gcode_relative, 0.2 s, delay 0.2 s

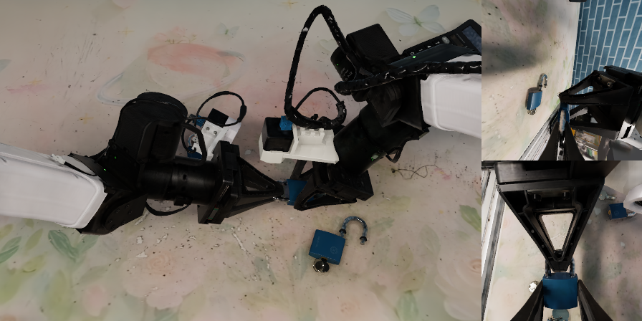R 244 -79 105, -10 57 -82, 99 7 -7, 37. L 240 -40 109, 9 -93 -36, 7 -36 93, 6. Camera -117 -12 716, 56 2 -83, 2 -100 -1

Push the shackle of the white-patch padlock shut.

T1 G91 G1 X0.6 Y-2.4 Z0.9 A1.0 B0.0 C0.4 S0.0
T2 G91 G1 X-0.5 Y4.7 Z0.3 A0.0 B1.2 C0.5 S0.0
